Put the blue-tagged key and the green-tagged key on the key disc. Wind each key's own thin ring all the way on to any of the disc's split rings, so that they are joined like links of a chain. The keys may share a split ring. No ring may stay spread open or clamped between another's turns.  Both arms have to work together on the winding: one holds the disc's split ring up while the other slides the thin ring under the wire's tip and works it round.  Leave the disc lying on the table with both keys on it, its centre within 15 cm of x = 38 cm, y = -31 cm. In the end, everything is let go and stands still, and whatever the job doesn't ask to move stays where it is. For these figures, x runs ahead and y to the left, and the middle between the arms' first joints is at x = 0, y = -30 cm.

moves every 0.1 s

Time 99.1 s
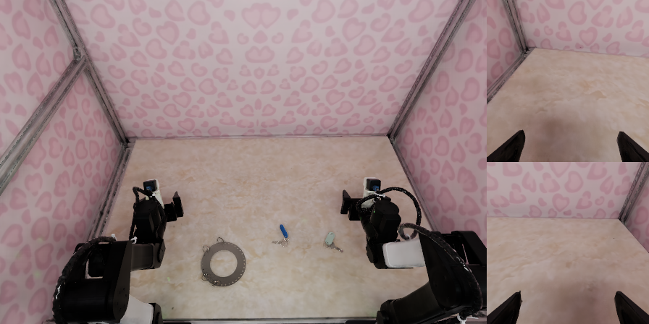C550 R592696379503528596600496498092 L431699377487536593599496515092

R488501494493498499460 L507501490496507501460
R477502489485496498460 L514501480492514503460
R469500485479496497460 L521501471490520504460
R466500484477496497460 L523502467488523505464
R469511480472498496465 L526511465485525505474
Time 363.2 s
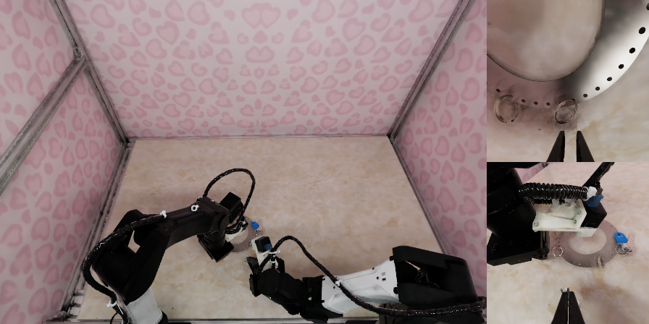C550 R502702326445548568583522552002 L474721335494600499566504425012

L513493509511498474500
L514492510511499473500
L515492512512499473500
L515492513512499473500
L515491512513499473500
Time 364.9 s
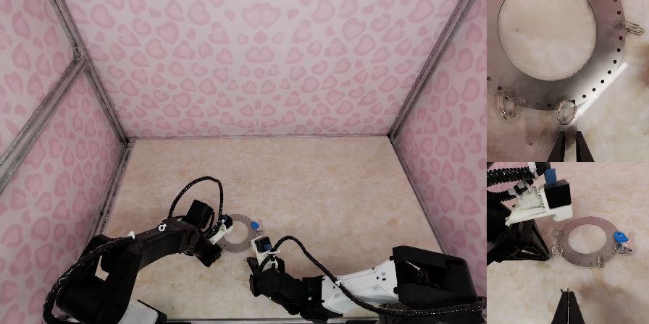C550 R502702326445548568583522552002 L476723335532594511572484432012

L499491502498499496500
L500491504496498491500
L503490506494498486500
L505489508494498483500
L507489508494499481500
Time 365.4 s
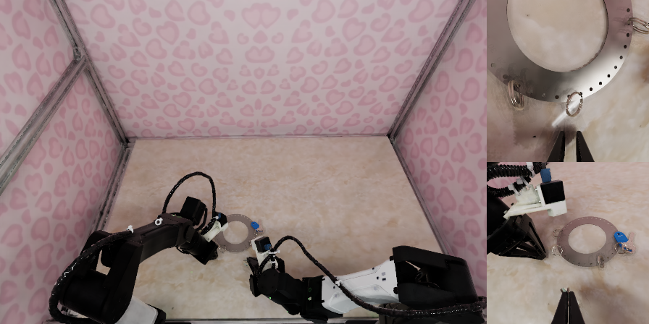C550 R502702326445548568583522552002 L474723335538592504574472439012

L509488508495499480500
L509488509495499480500
L509488510496500480500
L509489510496500480500
L509489510496499480500
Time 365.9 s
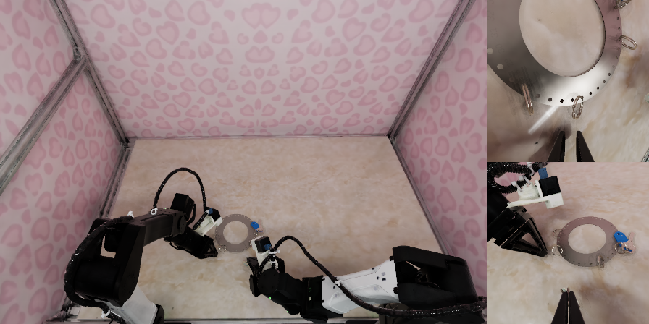C550 R502702326445548568583522552002 L474722337555583496570451449012

L509490510496499480500
L508490510496499480500
L508492508499500484500
L508493506502501489500
L508495505505502493500
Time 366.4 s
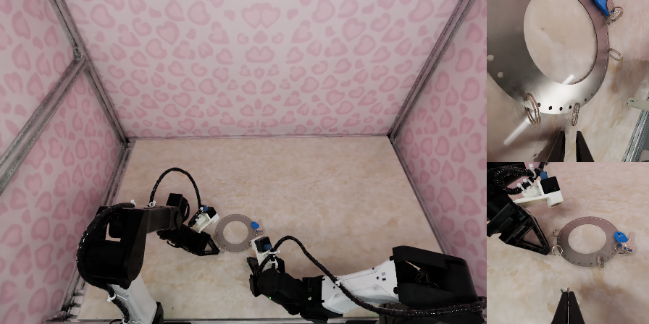C550 R502702326445548568583522552002 L476722338567573491563436456012

L508496506505502495500
L508498506505501495500
L508499505505501495500
L507499505505501496500
L505499503504501497500
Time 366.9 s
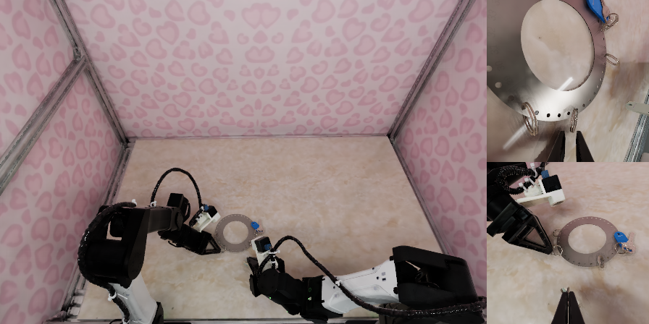C550 R502702326445548568583522552002 L477722339569572492562436455012

L504499503504501497500
L503499502503501497500
L503499502503501498500
L503499502503501498500
L502499501
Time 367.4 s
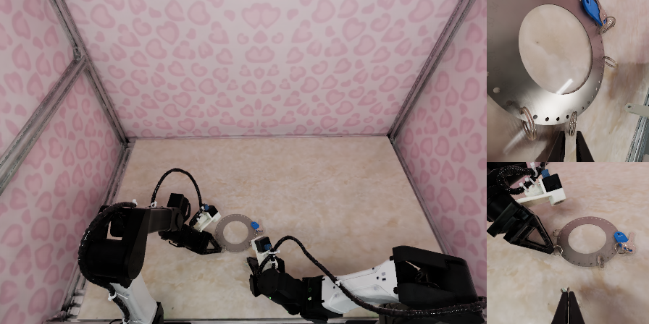C550 R502702326445548568583522552002 L478722339570571494561435454012

hold
hold
hold
hold
L500500500500500500495
L500500500500500500495
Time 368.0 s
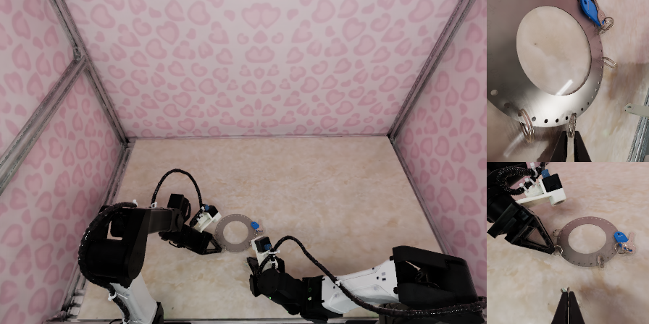C550 R502702326445548568583522552002 L478722339571570494560435453006

L500499500500500500495
hold
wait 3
L499499501500500500505
hold
hold
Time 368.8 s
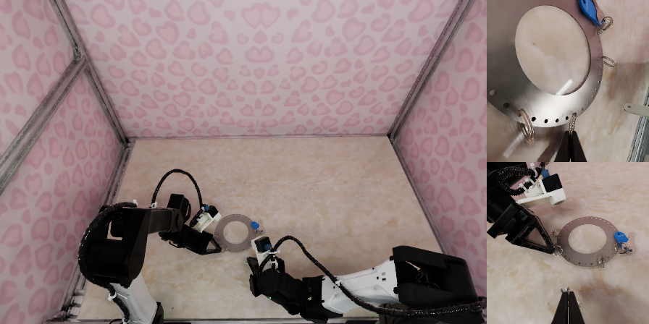C550 R502702326445548568583522552002 L478722339571570494560435453002

hold
L499499502
hold
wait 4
L501498501502503505500
L501496501503506509500
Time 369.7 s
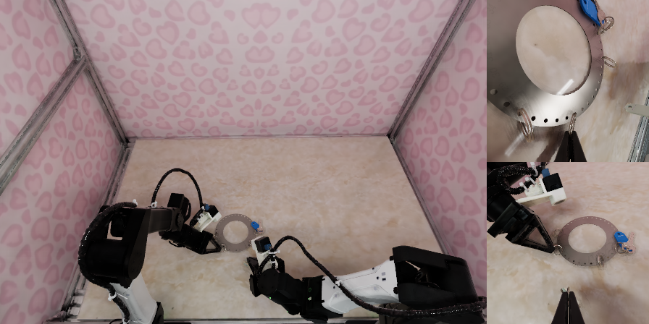C550 R502702326445548568583522552002 L478722340569572493561437452002

L500495501504509513500
L499494499504510514500
R495503503500499501498 L497493498505510515500
R490507507500498503498 L497492497505510515500
R484509509500497504498 L497492497505510515500
